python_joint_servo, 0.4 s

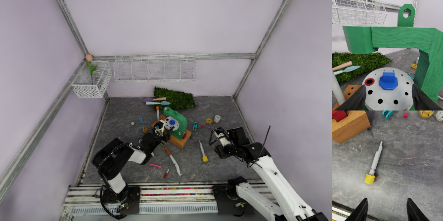R joints 16 48 47 -61 -2 -7, 195 -249 156, 43 15 -89, 36 -93 2, 53. L joints -42 97 27 72 -1 0, 346 41 173, 80 -60 0, -60 -80 2, 64. Camera -113 59 888, 63 -1 -78, -2 -100 0
right.servo_j([0.279, 0.836, 0.819, -1.069, -0.034, -0.124])
right.gripper.move(0.053)
left.servo_j([-0.732, 1.696, 0.464, 1.256, -0.018, -0.006])
left.gripper.move(0.064)

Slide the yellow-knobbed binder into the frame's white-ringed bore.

right.servo_j([0.716, 0.678, 0.555, -0.849, 0.350, 0.466])
right.gripper.move(0.052)
left.servo_j([-0.686, 1.456, 0.279, 1.107, 0.035, -0.006])
left.gripper.move(0.065)
